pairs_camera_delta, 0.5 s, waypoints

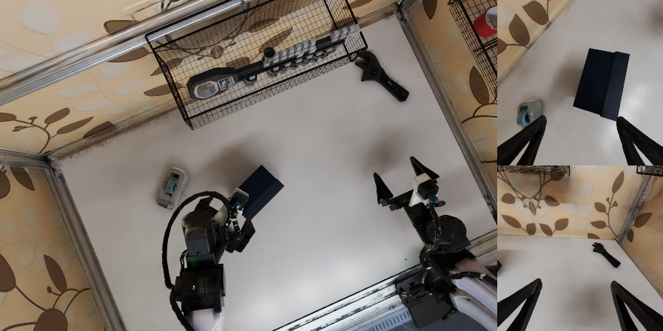R 366 10 837, -39 -88 26, 92 -40 2, 93. L -47 108 804, 23 -46 86, 87 50 3, 93. Camera 976, 0 -6 -100

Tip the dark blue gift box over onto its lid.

R: position x=+0 y=+0 z=+0 | L: position x=+28 y=-11 z=+0 rotation rx=-3.9 ry=+1.2 rz=+10.6
